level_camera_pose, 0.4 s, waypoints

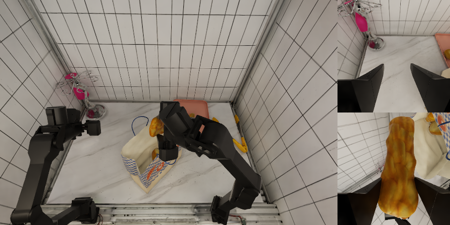R -31 467 329, -51 58 63, -2 73 -69, 56. L -371 595 431, 1 64 77, 100 -1 0, 48. Camera 915, 1 76 65, 100 -1 0
R492617332449558563498573431056 L407649358501564577600499500048

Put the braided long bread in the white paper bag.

R482635340452575545510556418054 L407649358501564577600498500050
